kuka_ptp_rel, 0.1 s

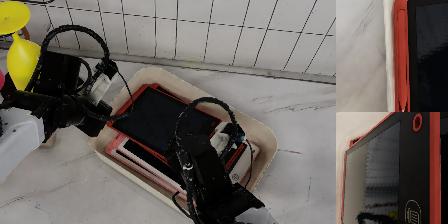R joints 37 124 85 2 11 73, 482 28 71, 72 32 -61, -33 -63 -71, 44. L joints -6 126 100 -31 12 17, 543 210 77, 50 -28 -82, -48 -88 0, 3. Camera 160 24 766, 50 6 -86, 13 -99 1

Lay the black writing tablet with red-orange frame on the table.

R: PTP_REL {A1 -0.24, A2 -0.32, A3 -0.89, A4 1.75, A5 -1.57, A6 0.45}
R: GRIP(44.1)
L: GRIP(0.0)
